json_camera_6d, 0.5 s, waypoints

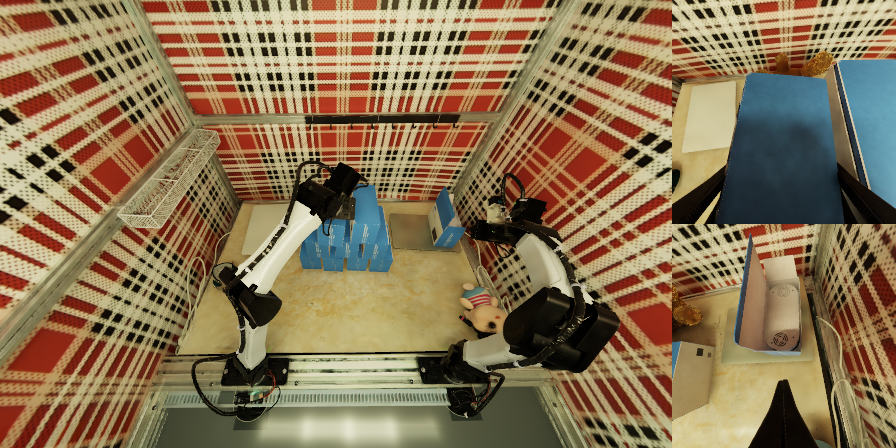R 498 20 739, -2 -6 100, 98 17 3, 0. L -5 -51 672, 3 -4 100, 100 6 -3, 83. Camera 799, -1 -63 -77
{"right": {"position": [0.498, 0.020, 0.739], "rotation": [0.173, -0.983, -0.051, 0.985, 0.172, 0.030], "gripper": 0.000}, "left": {"position": [-0.005, -0.051, 0.672], "rotation": [0.056, -0.998, -0.042, 0.998, 0.057, -0.032], "gripper": 0.083}}

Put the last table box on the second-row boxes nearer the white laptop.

{"right": {"position": [0.498, 0.020, 0.739], "rotation": [0.174, -0.983, -0.049, 0.984, 0.173, 0.031], "gripper": 0.000}, "left": {"position": [-0.009, -0.069, 0.667], "rotation": [0.022, -0.991, -0.130, 0.998, 0.031, -0.063], "gripper": 0.078}}
